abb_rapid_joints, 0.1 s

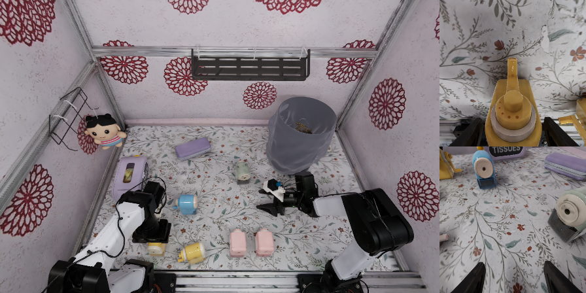R joints 12 97 31 19 -54 -39, 288 -103 59, 22 88 -43, 97 -25 -1, 65. L joints -9 65 39 -70 1 -9, 129 283 66, -9 0 -100, -1 -100 0, 65. Camera -131 59 879, 65 0 -76, 0 -100 0
T_ROB_R: MoveAbsJ [12.0,96.8,31.1,18.7,-54.2,-39.0], vmax, fine, tool0;
T_ROB_R: g_MoveTo 64.9;
T_ROB_L: MoveAbsJ [-9.3,64.9,39.4,-70.3,1.1,-8.8], vmax, fine, tool0;
T_ROB_L: g_MoveTo 64.8;

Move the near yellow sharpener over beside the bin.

T_ROB_R: g_MoveTo 66.0;
T_ROB_L: MoveAbsJ [-9.3,64.7,40.5,-72.3,1.3,-9.3], vmax, fine, tool0;
T_ROB_L: g_MoveTo 65.2;
